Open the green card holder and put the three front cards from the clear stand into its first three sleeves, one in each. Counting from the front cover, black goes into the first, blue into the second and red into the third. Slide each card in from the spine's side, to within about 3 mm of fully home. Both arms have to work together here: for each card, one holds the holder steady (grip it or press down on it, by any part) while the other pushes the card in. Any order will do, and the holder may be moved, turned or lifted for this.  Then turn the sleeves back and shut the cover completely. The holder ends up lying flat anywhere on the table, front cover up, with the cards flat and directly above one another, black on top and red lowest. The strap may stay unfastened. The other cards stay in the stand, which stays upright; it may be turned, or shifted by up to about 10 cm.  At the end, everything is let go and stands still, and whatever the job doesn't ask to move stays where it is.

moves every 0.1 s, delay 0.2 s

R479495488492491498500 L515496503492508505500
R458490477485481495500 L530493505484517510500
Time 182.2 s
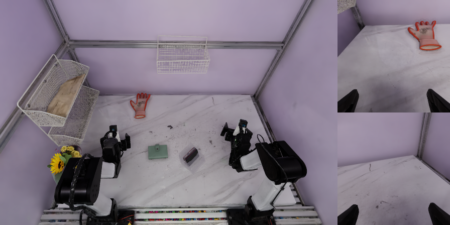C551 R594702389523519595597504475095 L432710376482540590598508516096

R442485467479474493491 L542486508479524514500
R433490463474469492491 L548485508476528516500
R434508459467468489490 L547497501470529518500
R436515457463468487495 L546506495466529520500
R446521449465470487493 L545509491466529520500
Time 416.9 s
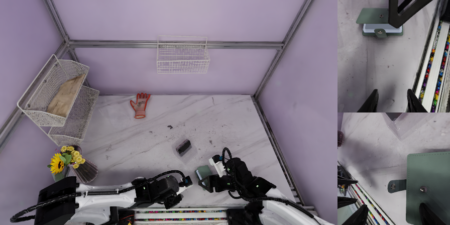C551 R542711317430567524571563532069 L516709305560576525537501407040

R497503515507506500500 L520475507504499486500
R497501516507506501500 L516481506503499489500
R497500516508506501500 L513484505503499491500
R497502515507506501500 L510487504502499493500
R498500515507505500500 L508490503502499495500
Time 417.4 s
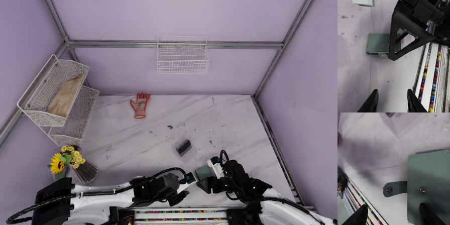C551 R541715316430568524572563531069 L520703306568568527537500407040

R500502515506505500500 L505494502501500497500
R501505513505505499500 L503497501
R502505512505505499500
R503505511504505498500
R504505510503505497500 L499502500
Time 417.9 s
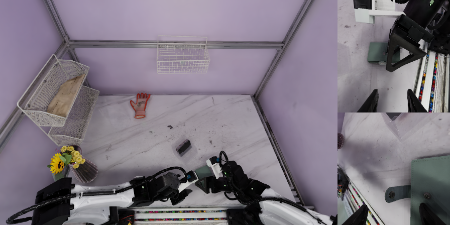C551 R539715317428565526570564533069 L523700307571564528537499407040

R505505510503505497500 L499502500
R505505510503505497500 L499502500
R505505509503505497500 L499502500
R505505509503505497500 L498503500
R506505508502504497500 L498503499
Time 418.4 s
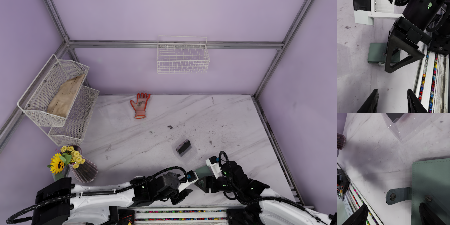C551 R539715318428564526569564533069 L523700307571564528537499407040

R506505506502504497500 L498503499
R506505505501503497500 L498503499
R505505503501502497500 L498503500
R505505502500502497500 L499503500
R505505501500502497500 L499502500
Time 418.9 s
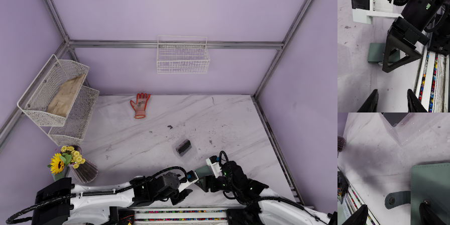C551 R539715319428564529570563533069 L523700307571564528537499407040

R504504500500501497500 L499502500
R504504499
R503504499
R503504498
R503504498
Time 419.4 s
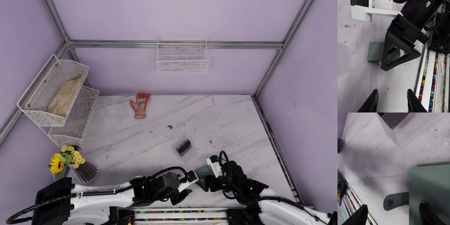C551 R539715320429564530571563533069 L523700307571565528537499407040

R502503498
R502503498
R502503498
R502503498
R502503498
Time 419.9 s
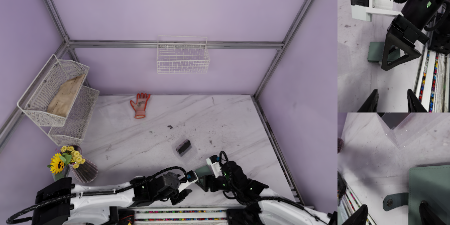C551 R539715320430564531571562534069 L523700307571565528537499407040

R502503498
R501502498
R501502498
R501502498
R501502498
R501502498
R503487499
R505471500
R511462502
R512455505500498503500
R510447509504495508500
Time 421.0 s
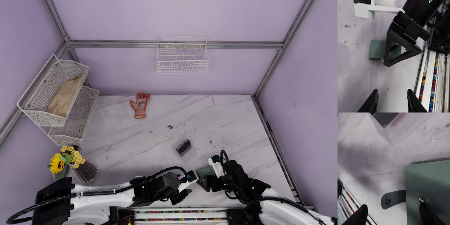C551 R545715319438572530578557526069 L523700307571565528537499407040

R506442510507491511500
R504440510508488513500
R503439510510486514500
R493447509512486514500
R484458506513485513500
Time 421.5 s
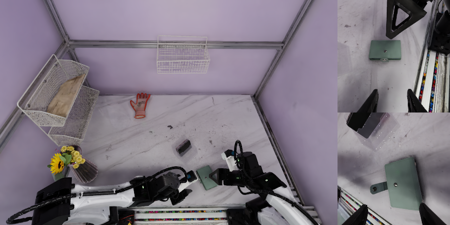C551 R559705322443577530582555515069 L523700307571565528537500407040

R477465505514485513500
R478464511515489513500
R479463515516491513500
R479463517516492513500
R481466517515492512500
